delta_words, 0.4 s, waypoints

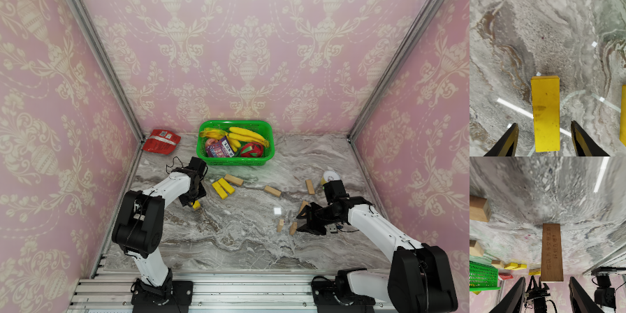R 244 813 325, -57 81 10, -17 1 -99, 48. L -184 849 454, -13 96 23, 86 0 51, 54. Camera 897, 0 78 62, 100 0 0

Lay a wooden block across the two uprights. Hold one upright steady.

R right 6 up 27 away 8 ccw 24 tipright 14 open 1 L right 43 up 25 near 14 tipaway 6 cw 20 tipleft 3
